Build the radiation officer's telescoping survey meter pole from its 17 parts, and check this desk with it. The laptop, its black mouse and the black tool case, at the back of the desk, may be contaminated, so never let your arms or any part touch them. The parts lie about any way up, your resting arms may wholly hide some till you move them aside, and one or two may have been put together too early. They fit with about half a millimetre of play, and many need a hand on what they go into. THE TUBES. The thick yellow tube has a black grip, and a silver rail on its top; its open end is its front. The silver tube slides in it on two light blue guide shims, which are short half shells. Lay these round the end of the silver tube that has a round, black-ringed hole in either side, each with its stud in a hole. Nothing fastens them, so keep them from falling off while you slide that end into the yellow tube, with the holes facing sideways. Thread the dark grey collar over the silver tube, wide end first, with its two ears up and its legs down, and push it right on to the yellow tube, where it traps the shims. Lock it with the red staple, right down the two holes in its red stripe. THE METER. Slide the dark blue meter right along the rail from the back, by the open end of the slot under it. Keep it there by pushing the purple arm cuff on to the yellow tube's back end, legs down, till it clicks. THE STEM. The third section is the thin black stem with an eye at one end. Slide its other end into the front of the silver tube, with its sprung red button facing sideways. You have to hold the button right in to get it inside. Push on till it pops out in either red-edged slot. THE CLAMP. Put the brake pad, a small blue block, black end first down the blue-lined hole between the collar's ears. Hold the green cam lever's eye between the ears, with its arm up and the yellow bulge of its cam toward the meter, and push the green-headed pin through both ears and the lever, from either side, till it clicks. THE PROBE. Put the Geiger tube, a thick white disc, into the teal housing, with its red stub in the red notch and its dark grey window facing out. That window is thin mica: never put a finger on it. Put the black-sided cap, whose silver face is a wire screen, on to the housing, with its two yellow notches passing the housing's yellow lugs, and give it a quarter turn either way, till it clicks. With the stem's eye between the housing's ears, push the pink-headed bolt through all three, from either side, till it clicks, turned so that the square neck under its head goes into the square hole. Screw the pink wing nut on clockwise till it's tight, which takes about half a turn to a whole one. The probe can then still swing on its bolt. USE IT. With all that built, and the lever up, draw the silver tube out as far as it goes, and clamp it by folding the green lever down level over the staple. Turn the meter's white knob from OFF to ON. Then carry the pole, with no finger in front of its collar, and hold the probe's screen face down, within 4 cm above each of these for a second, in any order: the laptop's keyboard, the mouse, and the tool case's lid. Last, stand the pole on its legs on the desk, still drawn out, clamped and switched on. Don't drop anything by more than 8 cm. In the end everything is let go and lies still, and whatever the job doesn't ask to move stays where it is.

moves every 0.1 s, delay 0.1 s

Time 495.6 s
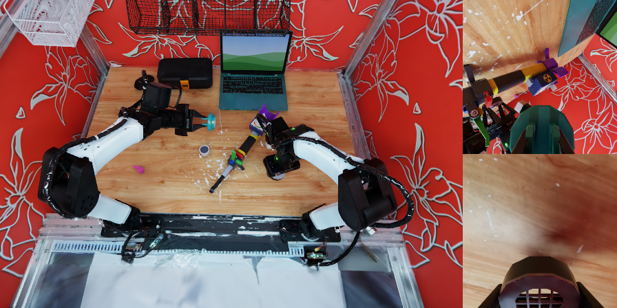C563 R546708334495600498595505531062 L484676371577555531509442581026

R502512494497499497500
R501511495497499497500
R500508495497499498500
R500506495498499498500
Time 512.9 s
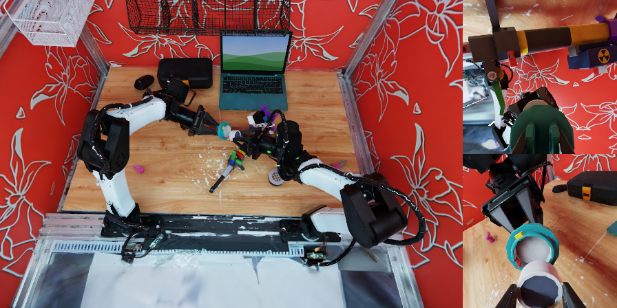C563 R507680358415528545552530580040 L496679362592532477531478592026

R496476500508499506500
R496476500508499506500
R496478499507499505500
R497482499506499504500
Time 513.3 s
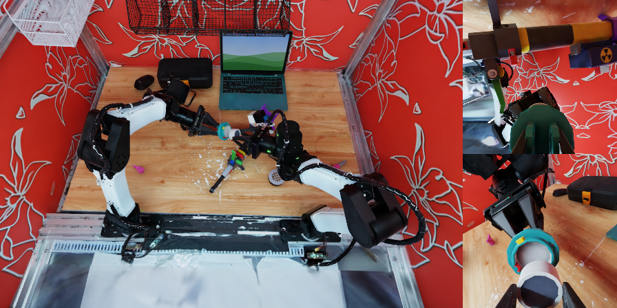C563 R506678359414525545551529581040 L497679362592531476531479593026

R498486499504499503500
R499491500503500502500
R500496500
hold
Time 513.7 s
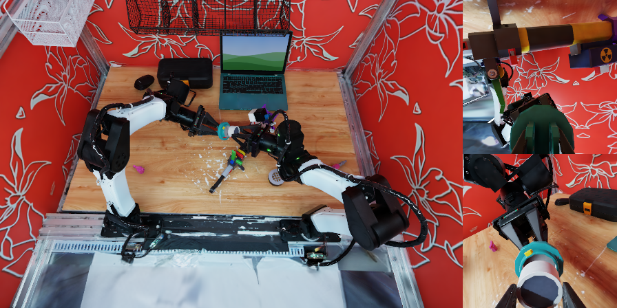C563 R505674359413520546550527582040 L497679362592531476531479593026

hold
R500502499
R500502499
R500502499
R500502500
R500503500
R500503500
R500503500
R500503500
R499505501498500501500
R497507502497500502500
R497507502497500502500
R496507502
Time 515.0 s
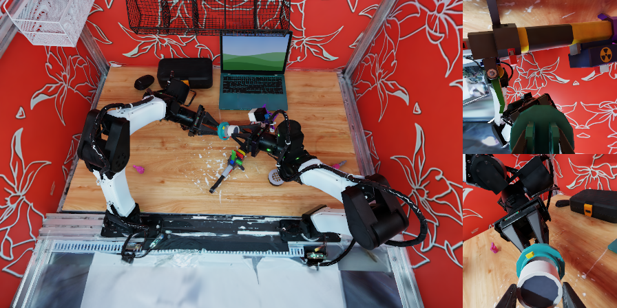C563 R505673359413519546550528582040 L497679362592531476531478592026

R495506503
R496505502
R498505502
R500502502
